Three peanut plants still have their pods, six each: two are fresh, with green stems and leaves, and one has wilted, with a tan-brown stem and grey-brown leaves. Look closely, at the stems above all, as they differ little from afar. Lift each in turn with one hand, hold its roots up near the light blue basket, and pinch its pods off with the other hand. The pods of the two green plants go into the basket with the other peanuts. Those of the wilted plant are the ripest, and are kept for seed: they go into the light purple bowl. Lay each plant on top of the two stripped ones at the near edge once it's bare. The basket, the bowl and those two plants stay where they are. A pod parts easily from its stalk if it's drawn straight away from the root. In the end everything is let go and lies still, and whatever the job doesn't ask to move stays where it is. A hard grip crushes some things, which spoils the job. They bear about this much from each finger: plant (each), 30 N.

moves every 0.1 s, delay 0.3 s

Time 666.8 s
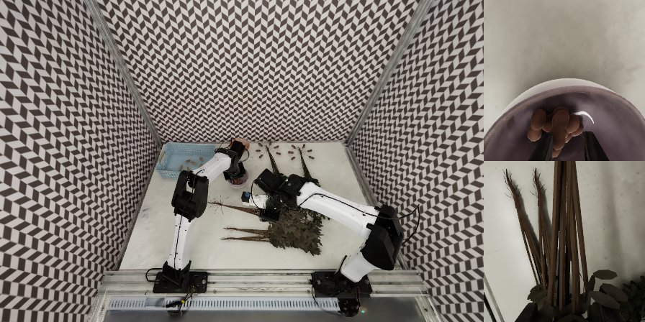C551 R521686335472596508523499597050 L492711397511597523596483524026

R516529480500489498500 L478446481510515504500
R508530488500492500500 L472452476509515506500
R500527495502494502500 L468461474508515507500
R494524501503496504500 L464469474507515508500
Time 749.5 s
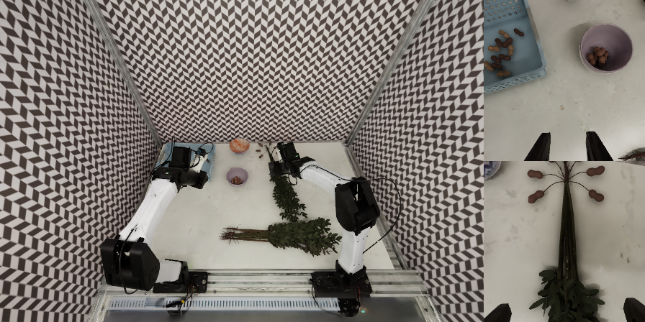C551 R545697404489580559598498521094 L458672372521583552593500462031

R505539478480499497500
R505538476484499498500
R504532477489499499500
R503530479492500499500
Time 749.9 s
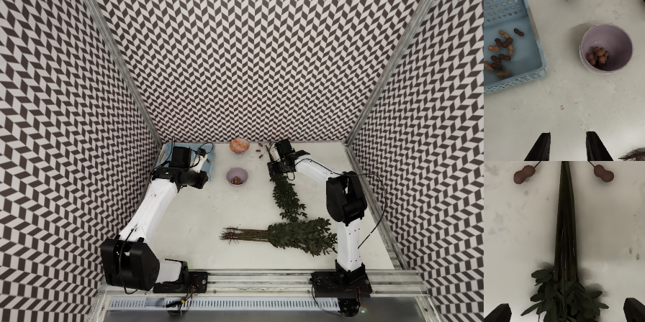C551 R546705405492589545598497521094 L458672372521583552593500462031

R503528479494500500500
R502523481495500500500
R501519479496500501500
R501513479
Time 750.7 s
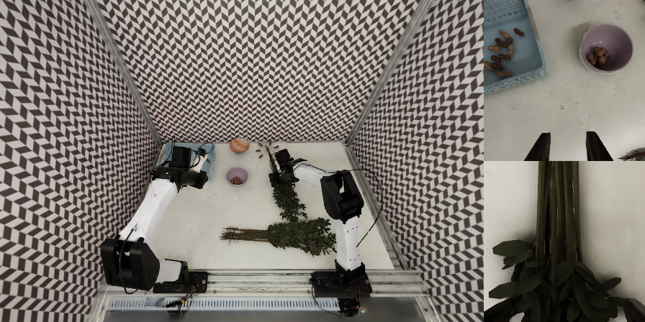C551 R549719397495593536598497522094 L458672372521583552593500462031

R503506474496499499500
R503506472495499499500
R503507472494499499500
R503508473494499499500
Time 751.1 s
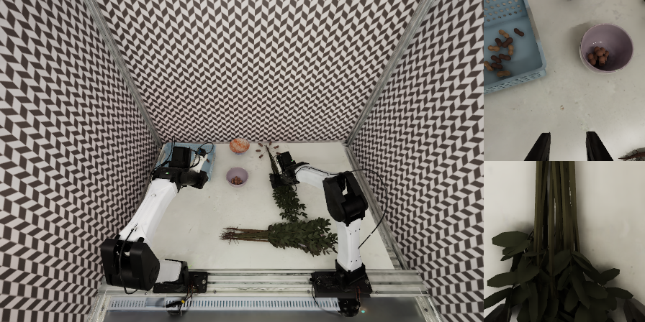C551 R549719395493592539598498521094 L458672372521583552593500462031

R504510473494499498500
R503510475493499498500
R502510477493499498500
R502510477493499498495
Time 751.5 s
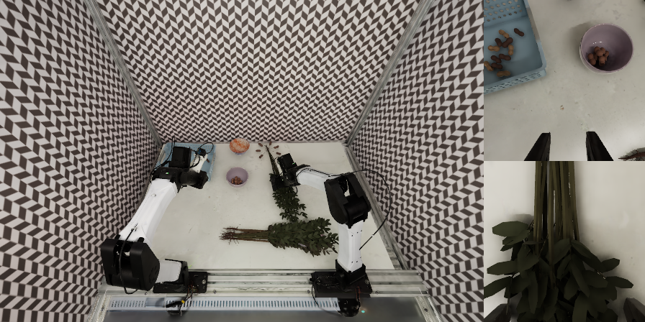C551 R550719393492591541598499520094 L458672372521583552593500462031

R503511477492499497495
R503511476492499497492
R505511476492499497492
R505511477492499497492
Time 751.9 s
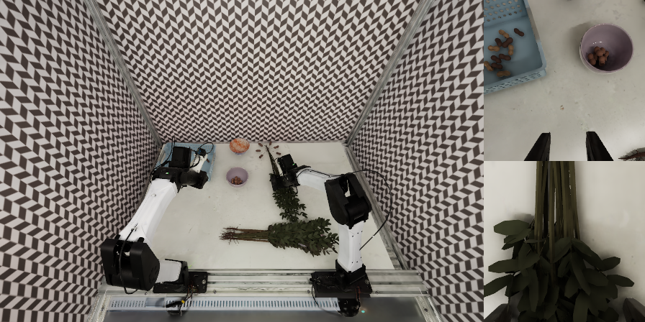C551 R549719393492591541598499520091 L458672372521583552593500462031

R506511477492499497492
R505510479492499497492
R505510482493499497492
R505510484493499497492
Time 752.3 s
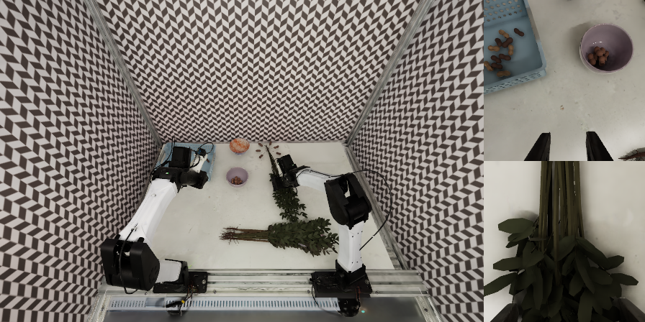C551 R549719392492591541598500521080 L458672372521583552593500462031

R506509485493500498492
R505509487494500498492
R504509489494499498495
R504509490495499498506
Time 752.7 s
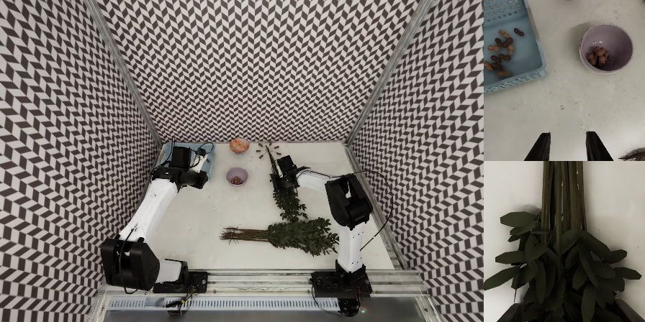C551 R549719391492591540598500521073 L458672372521583552593500462031

R503509491495499498500
R503508492496500498500
R503508492496500498500
R503508493496500498500
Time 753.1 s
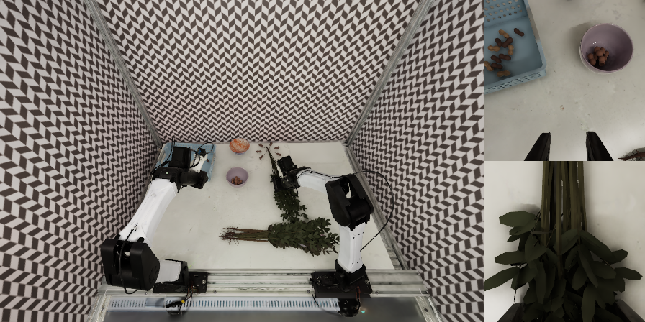C551 R549720390492592539598500521072 L458672372521583552593500462031

R503508493496500498500
R503508493496500498500
R503508493496500498500
R503508494497499498500
R503508494497500499500
R503508494497500498500
R502508494497499498500
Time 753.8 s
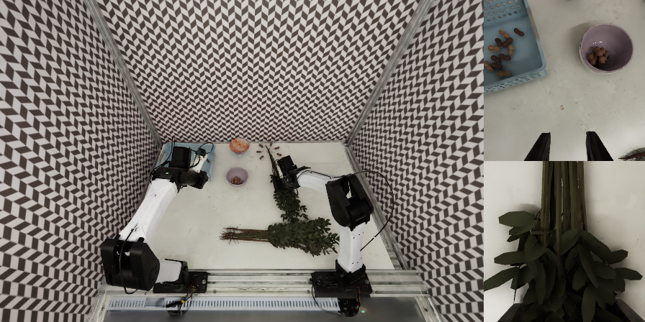C551 R550720389492592538598500521072 L458672372521583552593500462031

R503508494497499498500
R503508494497500499500
R502508494497500499500
R502508494497499498500
R503495494497499498500
R503484494497500498500
R502469495497500499500
R500455500
R497444508504500501500
R492430519510500504500
R488432530516500507500
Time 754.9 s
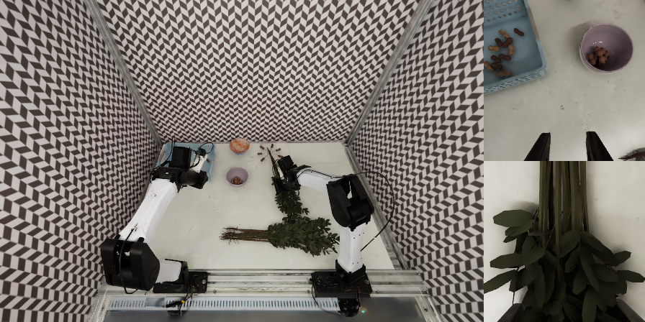C551 R552719384496596529598498521072 L458672372521583552593500462031

R485437535520500508500
R483429540523500509500
R481433545524500510500
R479435549526500511500
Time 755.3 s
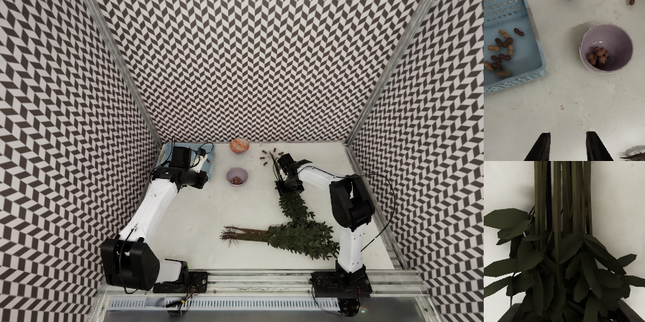C551 R555715377502599515597495522072 L458672372521583552593500462031

R479442549527500511500
R480447548527500511500
R479448550527500512500
R479447551527500512500
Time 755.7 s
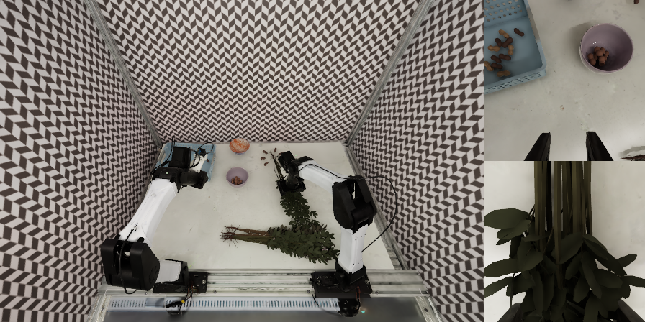C551 R555711375503599512597494523072 L458672372521583552593500462031

R479450549526501511500
R482445543523501510500
R486459533518501508500
R487462523512495505500
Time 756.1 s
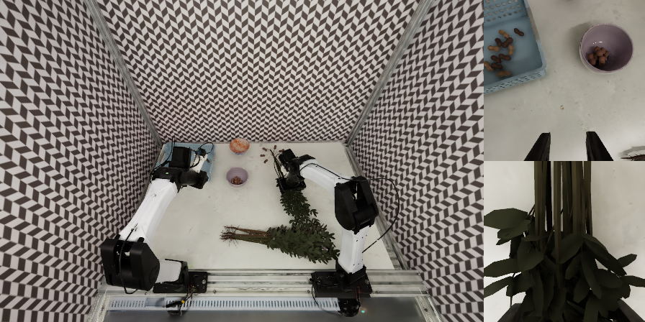C551 R554706378501599517597495523072 L458672372521583552593500462031

R487463516507490503500
R486464514506488503500
R482469513506483504500
R480480510504478503500
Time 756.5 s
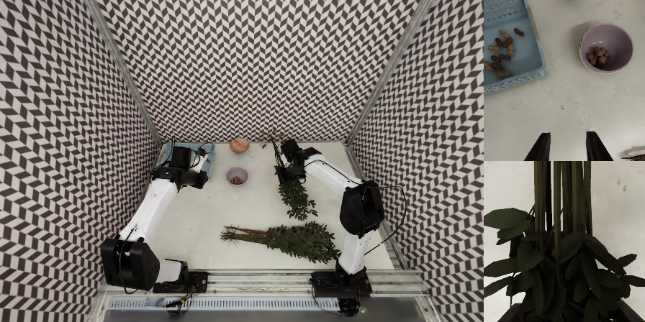C551 R552693384496596529597497524072 L458672372521583552593500462031

R478491508503474503500
R475497510503472503500
R473505512503471503500
R472511513503471503500
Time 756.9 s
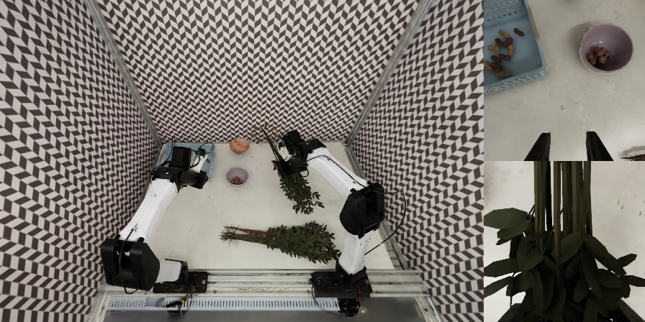C551 R549682384490595530592497539072 L458672372521583552593500462031

R471514514503470504500
R471515513503470504500
R471514514503470504500
R470514514503470505500
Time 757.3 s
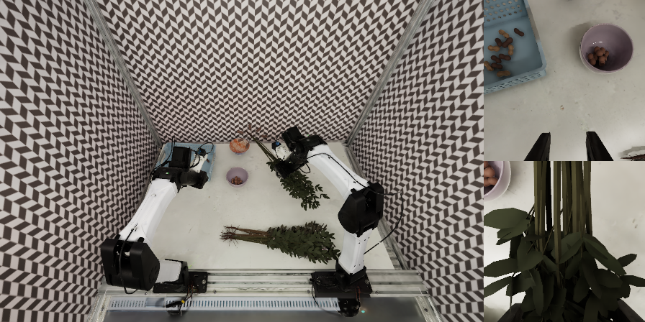C551 R545679383482595525579498561072 L458672372521583552593500462031

R470515513503470505500
R470517511503470505500
R472519510502471505500
R472519510502471505500
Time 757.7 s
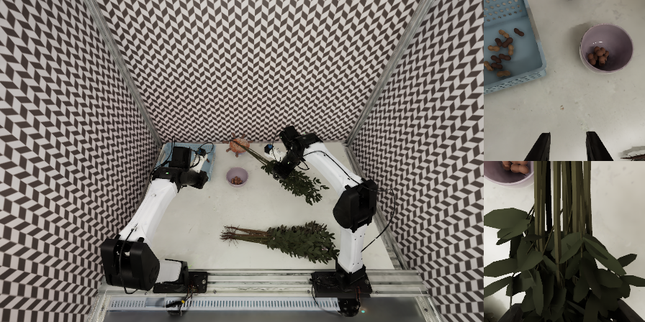C551 R540681383476595518559500581072 L458672372521583552593500462031

R475518510502476505500 L503500508
R479517510502482505500 L506500514
R481516509501486505500 L507499518
R483514511501490505500 L506493518
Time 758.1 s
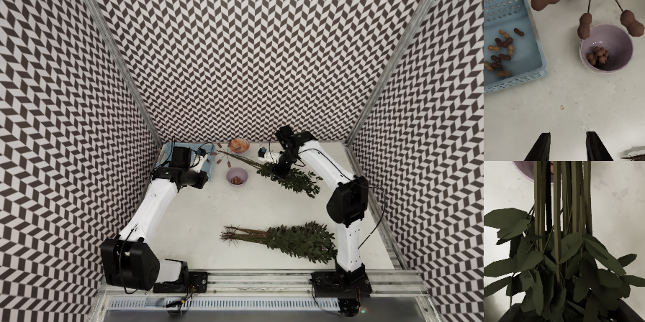C551 R536683383471595511536501593072 L458672372521583552593500462031

R484514512501494505500 L504488516504499500500
R486515511501496505500 L504487515504498499500
R486514512501498505500 L504489515503498499500
R486514512501498505500 L504491514502498499500
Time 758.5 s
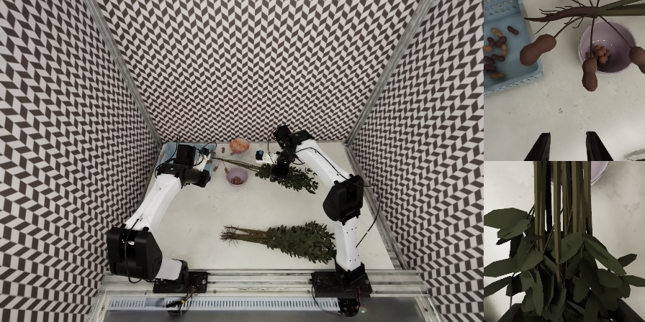C551 R534683382469595507524501597072 L460675375521585549592500461031

R486514512501498505500 L504492514
R488513511501499504500 L504492513503499499500
R491507510503499504500 L503491511503499499500
R494501508503500503500 L502491508503499499500
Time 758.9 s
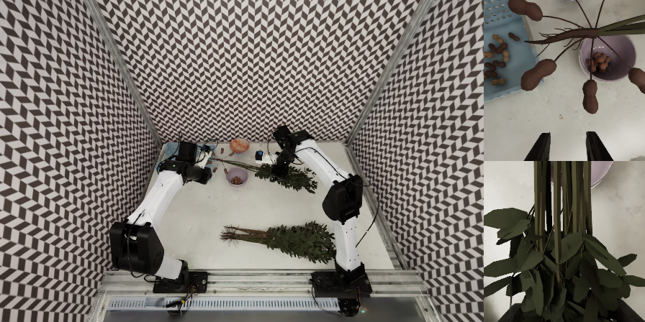C551 R533684383469595506522502598072 L461675378521584549592500461031

R497499505 L501490507503499499500
L501490506503499499500
L501490506503499499500
R502501498 L501490506503499499500
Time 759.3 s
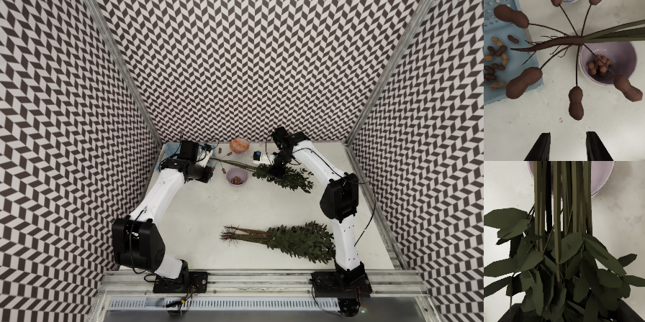C551 R530687385465594507521501598072 L462675379521584549592500461031

R502501498 L501492505
R502501498 L501496503
hold
hold
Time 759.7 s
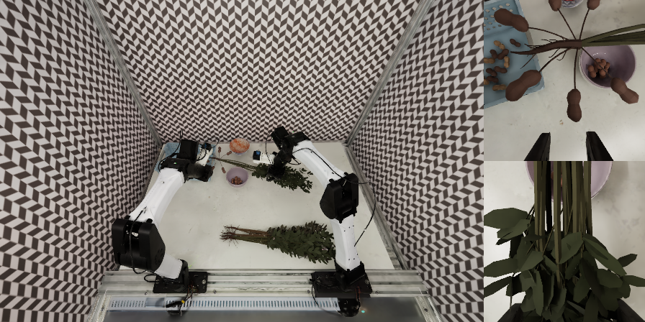C551 R530687386465593507521500598072 L462673380521583551592500461031

hold
R501498500
R501498500
R501498500 L506505507
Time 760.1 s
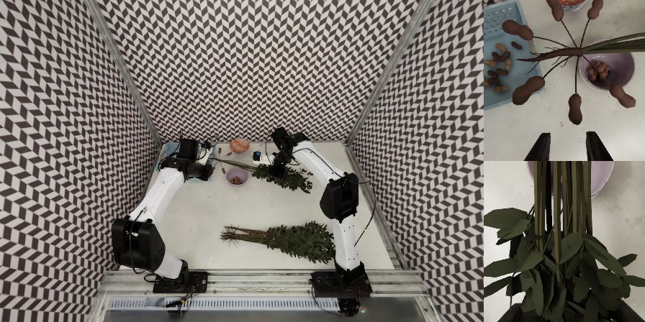C551 R530688385465593506521501598072 L462673381521583552592500462031

R501498500 L513511515
R501498500 L514516518
R501498500 L511518517
R501498500 L504510511
R501498500 L500503506
R500498501 L499501502
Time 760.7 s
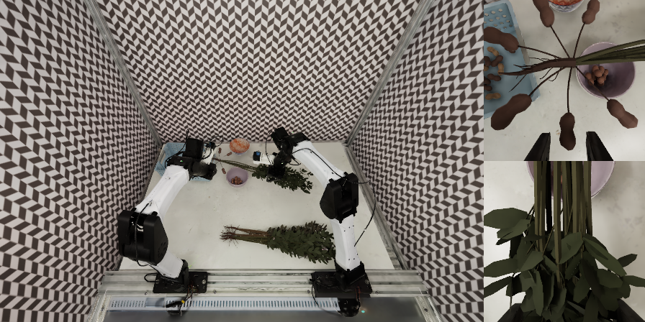C551 R530688385465594506521501598072 L466677385522584550592500461031

R500498500 L499502500
R500498501 L499502499
R500498501 L499503498499501500495
R500498501 L499503498499501500495
